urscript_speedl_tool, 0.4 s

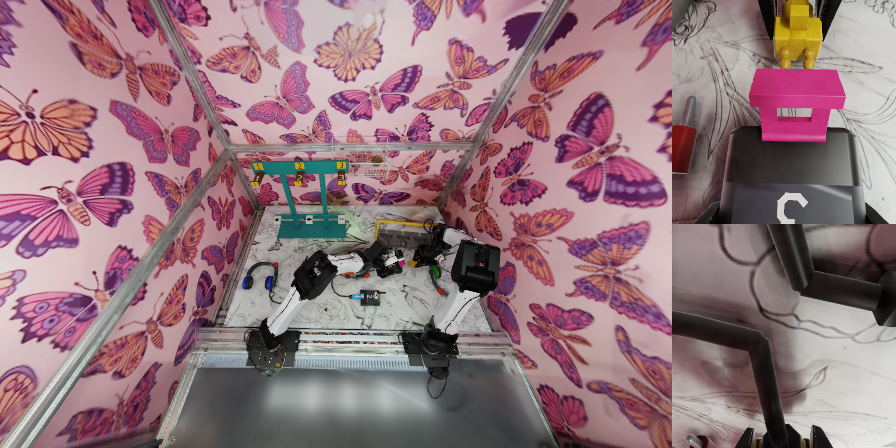R 370 845 431, -38 93 -3, 14 3 -99, 27. L 249 852 416, 73 67 13, 17 1 -99, 64. Camera 872, -2 78 63, 100 2 0

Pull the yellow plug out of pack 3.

speedl(in_tool([-0.002, 0.003, 0.001, -0.02, -0.04, 0.00]), a=5) # right
rq_move(235) # right
speedl(in_tool([0.008, 0.001, -0.006, -0.01, 0.03, 0.02]), a=5) # left
rq_move(114) # left
